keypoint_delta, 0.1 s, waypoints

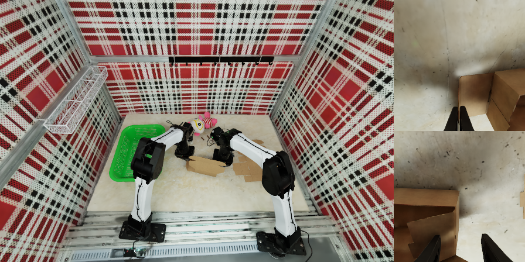R 144 787 448, -7 100 -1, 97 6 -22, 44. L -35 817 494, 20 98 -6, 95 -21 -23, 1. Camera 855, 1 75 66, 100 -2 0

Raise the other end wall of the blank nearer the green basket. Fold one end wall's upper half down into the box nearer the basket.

R485519506507501505507498503 L498507497494502499503500497
